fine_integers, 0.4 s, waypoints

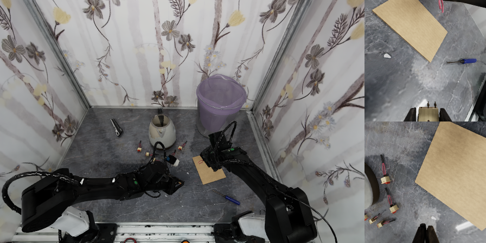R 294 -181 118, 42 26 -87, -64 -60 -49, 5. L 185 -58 98, 26 -74 -61, -55 -64 54, 21. Camera -114 -52 864, 65 -2 -76, 0 -100 2
29370,-18101,11787,-24503,11008,-3906,492,18523,-5804,9798,22403,-5528,6194,2073

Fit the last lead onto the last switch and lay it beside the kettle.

33219,-10432,17435,-19329,8890,-3707,0,22918,-1511,16430,18164,1628,4513,0
